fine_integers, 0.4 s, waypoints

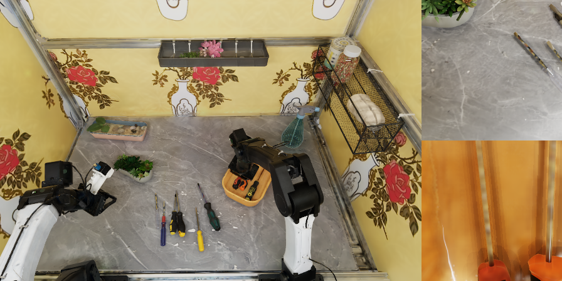R 396 -179 26, 19 2 -98, -51 -85 -12, 16. L 237 274 151, 43 -38 -82, -50 -85 13, 32. Camera -130 -63 889, 63 0 -77, -1 -100 -1
39585,-17912,2609,-29417,8210,-2757,1639,23701,27378,15110,26785,-6723,7742,3155

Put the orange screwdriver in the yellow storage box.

39625,-17898,2603,-29344,8193,-2897,3139,23701,27378,15111,26765,-6730,7752,3222
